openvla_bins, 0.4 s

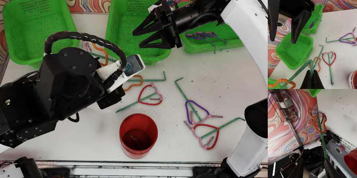R 18 -128 477, -91 34 24, 40 58 71, 38. L -26 -38 467, 58 -35 73, 47 88 5, 5. Camera 690, 3 -45 -89

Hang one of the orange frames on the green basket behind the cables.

123 130 129 127 127 128 106 131 123 120 132 134 126 5
